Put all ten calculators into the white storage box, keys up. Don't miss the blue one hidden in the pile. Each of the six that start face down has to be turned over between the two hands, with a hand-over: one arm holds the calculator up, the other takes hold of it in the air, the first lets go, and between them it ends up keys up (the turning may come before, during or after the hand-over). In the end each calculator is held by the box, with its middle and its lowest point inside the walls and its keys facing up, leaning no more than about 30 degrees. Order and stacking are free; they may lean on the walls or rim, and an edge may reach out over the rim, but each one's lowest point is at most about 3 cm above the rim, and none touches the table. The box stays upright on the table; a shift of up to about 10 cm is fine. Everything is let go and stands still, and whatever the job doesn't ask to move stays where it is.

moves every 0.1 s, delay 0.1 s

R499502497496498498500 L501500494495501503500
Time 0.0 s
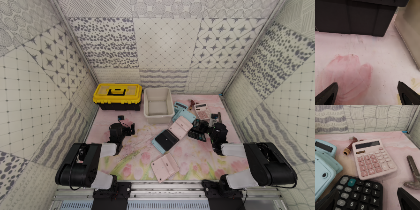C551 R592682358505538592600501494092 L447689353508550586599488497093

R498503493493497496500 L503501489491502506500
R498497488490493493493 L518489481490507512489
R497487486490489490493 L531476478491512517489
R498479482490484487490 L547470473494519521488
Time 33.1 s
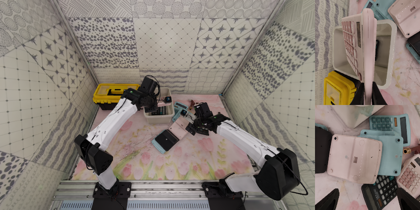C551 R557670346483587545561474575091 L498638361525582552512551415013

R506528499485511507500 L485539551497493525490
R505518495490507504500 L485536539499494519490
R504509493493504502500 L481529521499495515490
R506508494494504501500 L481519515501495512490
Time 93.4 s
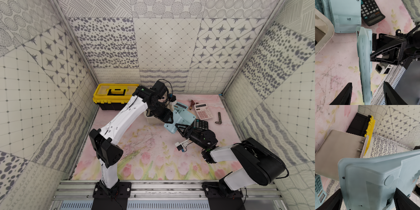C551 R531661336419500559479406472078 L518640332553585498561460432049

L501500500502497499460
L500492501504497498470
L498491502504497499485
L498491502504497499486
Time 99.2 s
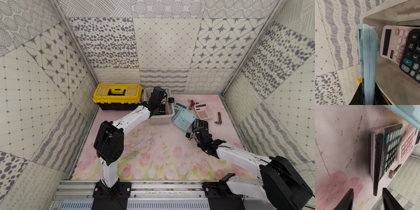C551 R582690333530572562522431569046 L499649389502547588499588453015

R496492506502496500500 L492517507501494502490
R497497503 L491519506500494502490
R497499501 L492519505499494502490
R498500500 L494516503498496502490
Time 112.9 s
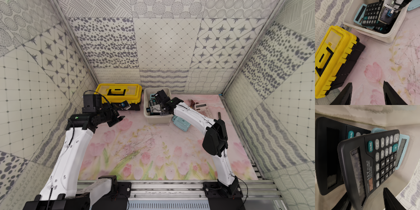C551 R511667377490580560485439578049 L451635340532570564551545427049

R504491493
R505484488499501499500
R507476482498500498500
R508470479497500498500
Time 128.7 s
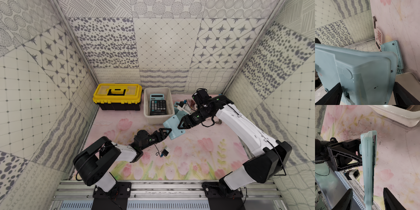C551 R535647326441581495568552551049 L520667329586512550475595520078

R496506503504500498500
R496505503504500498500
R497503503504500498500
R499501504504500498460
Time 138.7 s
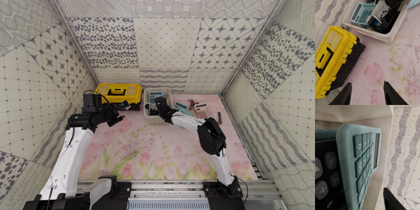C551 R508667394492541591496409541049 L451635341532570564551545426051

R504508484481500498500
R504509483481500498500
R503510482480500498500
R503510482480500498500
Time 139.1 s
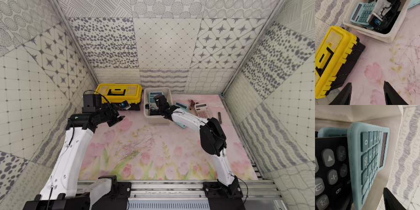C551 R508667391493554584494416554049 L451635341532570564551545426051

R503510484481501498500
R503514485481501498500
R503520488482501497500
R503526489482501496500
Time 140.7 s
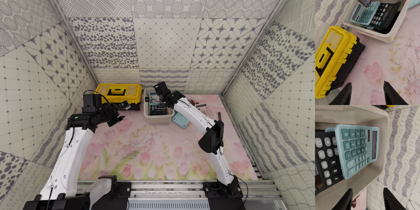C551 R510650386492568573496427568049 L451635341532570564551545426050

R499514497496501498500
R500511497497500499500
R500505498
R499502499
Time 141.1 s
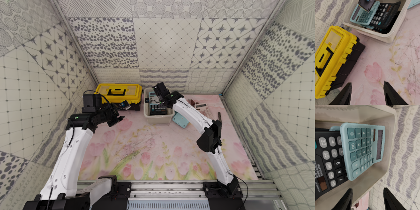C551 R510654386494571571495429570049 L451635341532570564551545426050

hold
hold
R505494496498498499495
R511486493497496499495
R533480497496495500486
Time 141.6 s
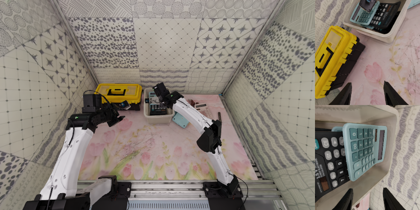C551 R510655385493572569495431572046 L451635341532570564551545426050

R551472502497494502489
R575472512498495503486
R582473521500495505491
R579486524501493504486
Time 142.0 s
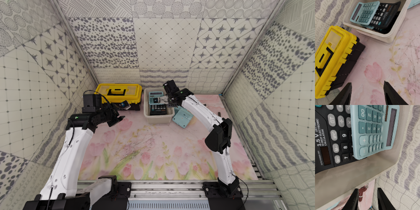C551 R527655386493578562493438578028 L451635341532570564551545426050

R571500523501491501490
R566513520500489499487
R564516519500487498492
R565515517500487498487
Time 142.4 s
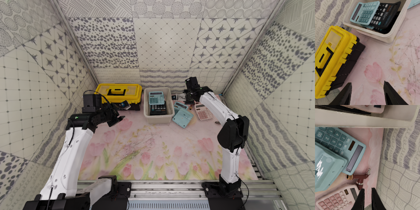C551 R556661393492582557494443582010 L451635341532570564551545426050

R567516517500488497491
R567524515498489497500
R566535513494489497500
R561545515492490498500
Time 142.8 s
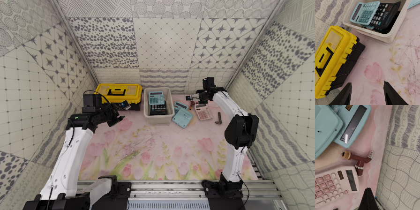C551 R581667398492584554489446583000 L451635341532570564551545426050

R558545518491492498500
R540530520495493499500
R523517521499494500500
R507506512500494501500
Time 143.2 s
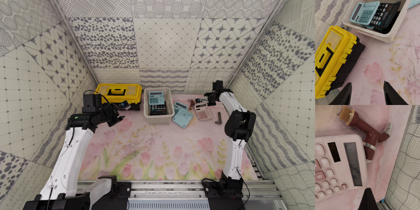C551 R601682405492588547487453587000 L451635341532570564551545426050

R497500506500494501500
R495498500499495501500
R496498499500496501500
R496500499499497500500
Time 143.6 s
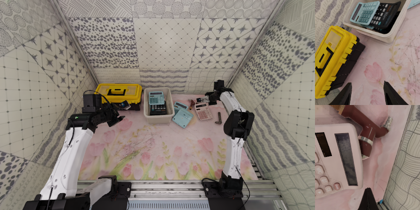C551 R603683407491588547486452587000 L451635341532570564551545426050

R497501499499497500500
R497501499
R498501500
hold
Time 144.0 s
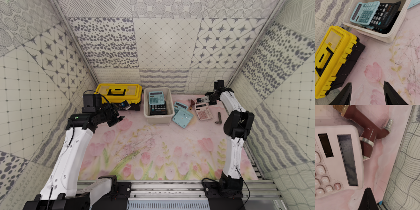C551 R602683407490588546484453587000 L451635341532570564551545426050

hold
hold
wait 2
R498502509506499500500
R497504518511498500500
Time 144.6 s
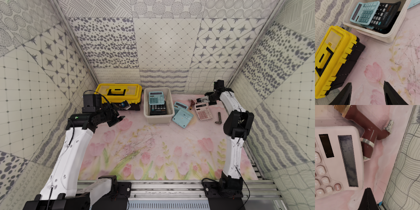C551 R602683407490588546483453586000 L451635341532570564551545426050

R496513519511498500500
R495515518509498500500
R495515517506498500500
R495520516503499500500
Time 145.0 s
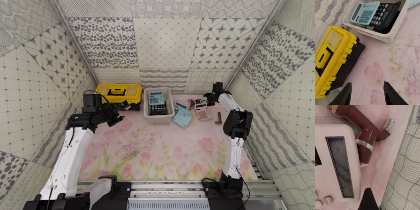C551 R601688411489585552482447583000 L451635341532570564551545426050

R496517511
R498506509
R499496503504500499500
R499495499503500499500
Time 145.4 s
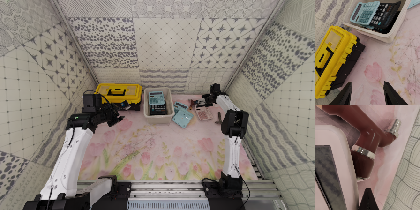C551 R600693413488585552482447583000 L451635341532570564551545426050

R499496495503500500500
R500491491
R500488486
R500485483503501499500
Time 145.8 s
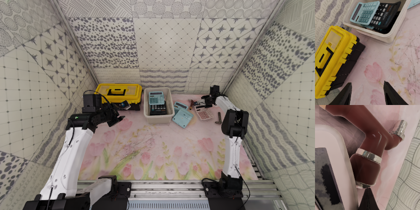C551 R600696412487584552481446582000 L451635341532570564551545426050

R500484479503501499500
R501485475503501499500
R501486473503501499500
R501488471503501499500
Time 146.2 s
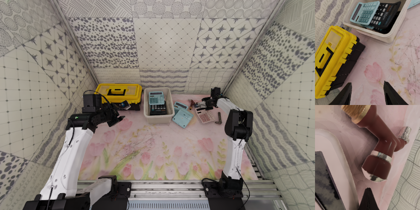C551 R599695406487584553481446582000 L451635341532570564551545426050

R501490470
R502491469
R503490468
R503490466
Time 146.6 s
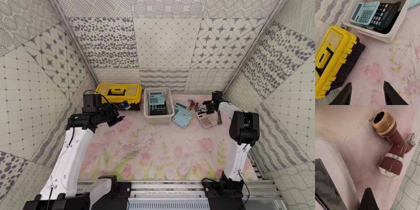C551 R598695397487584553481446582000 L451635341532570564551545426050

R503492466500501499500
R502495466
R504490469497501499500
R506482470496501499500
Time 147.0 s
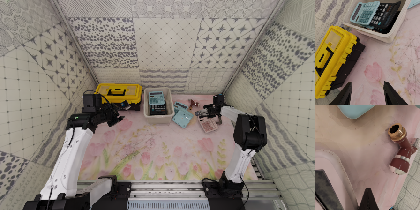C551 R597694386487584552481446582000 L451635341532570564551545426050

R508478473492502498514
R509477472489502496506
R510481475484503494506
R511484477481503492500
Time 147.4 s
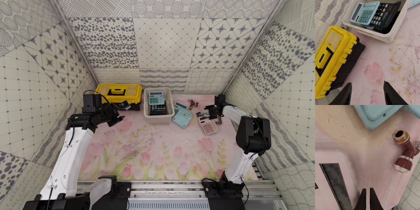C551 R597690380487588545480453586006 L451635341532570564551545426050

R510487479479503490507
R509498476476503490505
R506508471473502490511
R504509469472502490508
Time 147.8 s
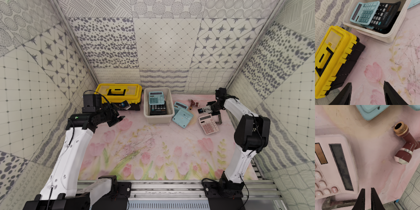C551 R600684379494595532479467592013 L451635341532570564551545426050

R505506471473502490515
R506504472473502490511
R506504473474503490515
R505505473475503491510
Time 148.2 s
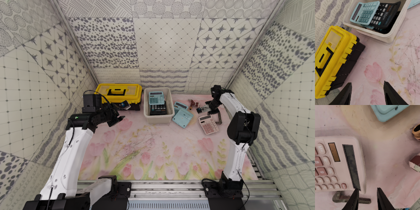C551 R600685378501599512477488597031 L451635341532570564551545426050

R504504476480502492511
R504503481485502494506
R504501485489502495500
R504500491492502495500
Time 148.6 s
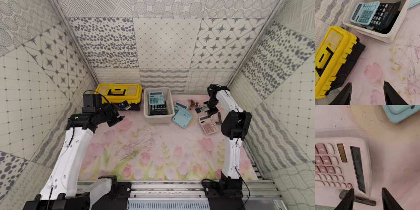C551 R599686376506600498477503597044 L451635341532570564551545426050

R503500491494502496500
R503500490495501496500
R503500488495501497500
R504500489495501497500
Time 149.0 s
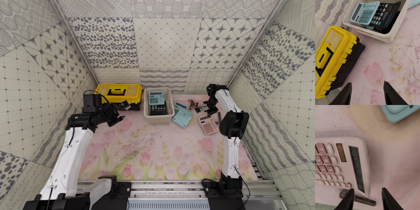C551 R599686377506600496477505597044 L451635341532570564551545426050

R504500489495501497500
R504500490496501497500
R503500492497501497500
R502500494498501498500
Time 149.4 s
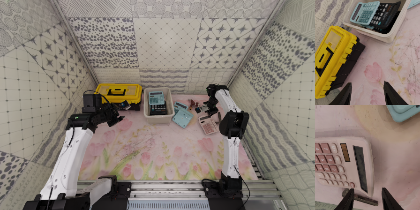C551 R600686375507600494477507597044 L451635341532570564551545426050

R501500495
R500500497
R500498499
R499498500
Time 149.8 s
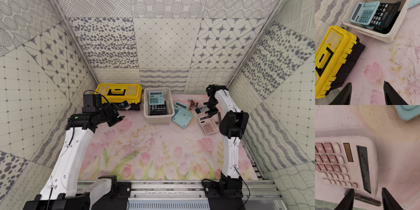C551 R600687374509599492478510597044 L451635341532570564551545426050

R499498500
R500498500
R500497501
R500496502
R500496502
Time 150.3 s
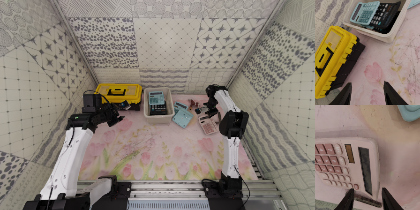C551 R600688373509599491478511597044 L451635341532570564551545426050

R500496502
R500496502
R500496502
R500496502
R501496502
R501497502
R500498502
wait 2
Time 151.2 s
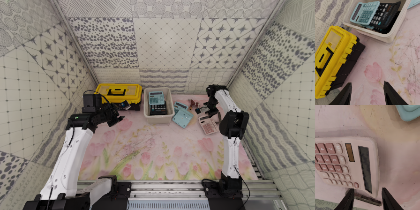C551 R600687374509599492478510597044 L451635341532570564551545426050

hold
R500503502498495500500
R500506502496491500500
R501513502496491500500
R501529498493493500500
R501539494491496500500
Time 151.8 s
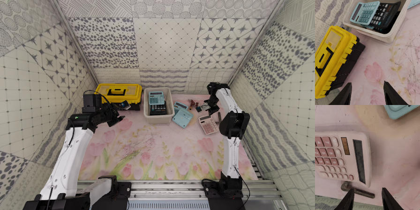C551 R600682377509600497474505596044 L451635341532570564551545426050

R501542494492497500500
R502540492492498500500
R502536492492498500500
R502527494494499500500
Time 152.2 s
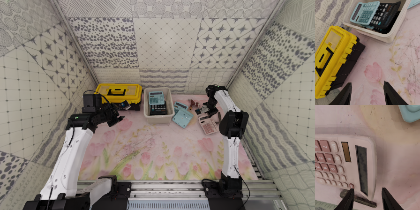C551 R600689375509599493472509596044 L451635341532570564551545426050

R502522496495499500500
R502521495494499500483
R502520494494499500483
R502520494494499500491
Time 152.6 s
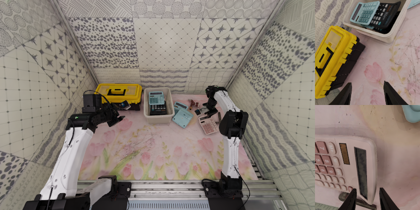C551 R600690375509599493472509596032 L451635341532570564551545426050

R502520494494499500500
R502519495495499500500
R502515495496499500500
R501508497498500500495
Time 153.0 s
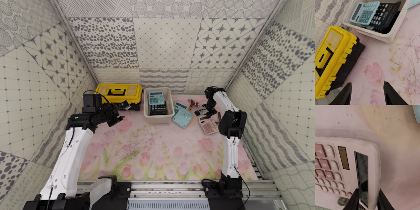C551 R600693374509599490471512595028 L451635341532570564551545426050

R500506497498499501495
R499497496500499501489
R499487495502499502489
R499476492504499502484
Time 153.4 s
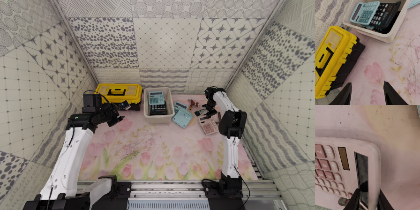C551 R600693373510599489470513595026 L451635341532570564551545426050

R498465493508500503485
R498457490511500504483
R499455489513501505486
R500458484511502505481
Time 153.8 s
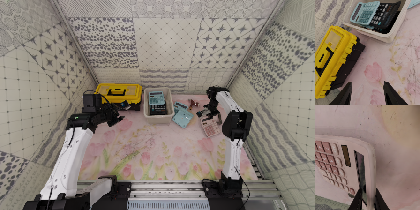C551 R601687369511599490469513594019 L451635341532570564551545426050

R500461480510502506484
R497464489508502505486
R494463499507501505487
R493470506507501504488
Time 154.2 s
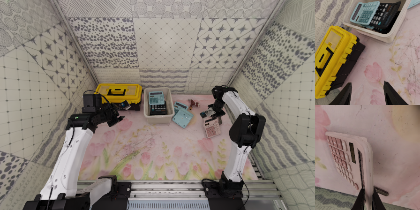C551 R602677362509599496469507595012 L451635341532570564551545426050

R494476507507501504489
R495485503505501504490
R495486502504501503490
R494486503504501503490
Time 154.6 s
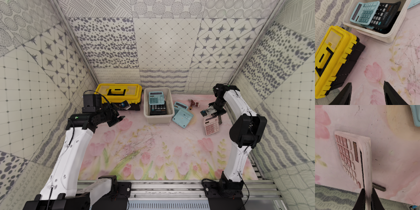C551 R602673363509600498469504595010 L451635341532570564551545426050

R494486502504501503490
R496486502504501503490
R498488501503501502490
R500489500
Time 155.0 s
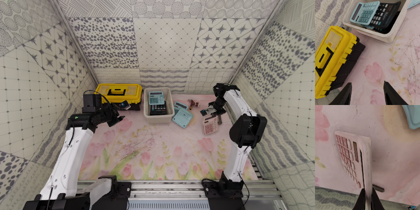C551 R601673364506600499469502595010 L451635341532570564551545426050

R500490499
R501493499
R501495499
hold
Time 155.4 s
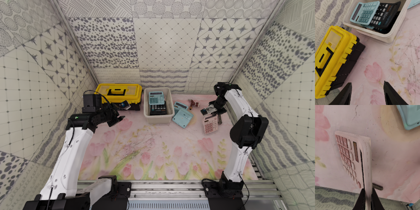C551 R600670364505600501469500595010 L451635341532570564551545426050

hold
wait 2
R499493498501509500490
R497484496502519501490
R491472495507532503490
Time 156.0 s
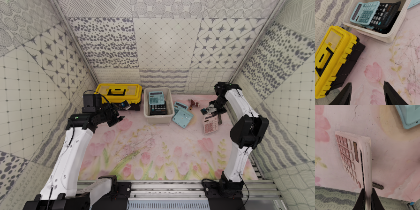C551 R601669363505600501473500596010 L451635341532570564551545426050

R485462494511541506490
R478459491513546509490
R470461491513548512490
R465468491512548516490
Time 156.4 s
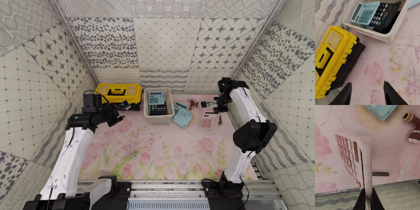C551 R599658362504599510506489599010 L451635341532570564551545426050

R464474491511549518490
R463477493511549520490
R462476497512548521490
R459474501514547523490
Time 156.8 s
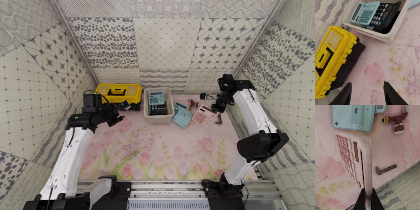C551 R588645355499597524556481581010 L451635341532570564551545426050

R457474505515546524490
R454474508515545526490
R453474511515545528490
R451475514514544530490
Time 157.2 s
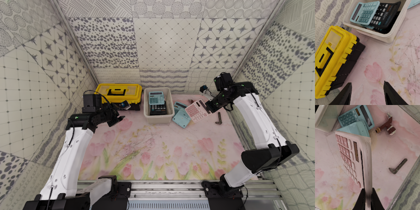C551 R577637352494593535584486553010 L451635341532570564551545426050

R451476516514544531490
R448479519513543532490
R446481520512542533490
R443485523510542534490
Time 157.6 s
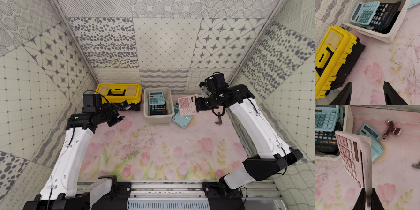C551 R559630350485587548599511512010 L451635341532570564551545426050

R442488524509541535490
R440494526506541535490
R438502529503541535490
R436512532500542533490
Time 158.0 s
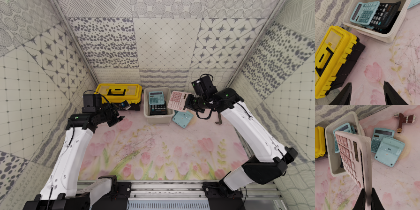C551 R541627349479580556590539478010 L451635341532570564551545426050

R434513533499542533490
R434513533500542533490
R436513533501542533490
R440517534502540531490
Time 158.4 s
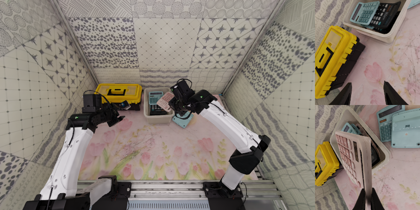C551 R522634352479580556563555445009 L451635341532570564551545426050

R442522534502538529490
R457523531503529522490
R470522527504521515490
R483512523506513509490
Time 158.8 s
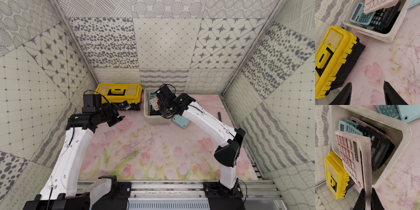C551 R507643357479579557530561427009 L451635341532570564551545426050

R489505520507509505490
R490506518507506503490
R491507516507504501490
R491508516507503500490
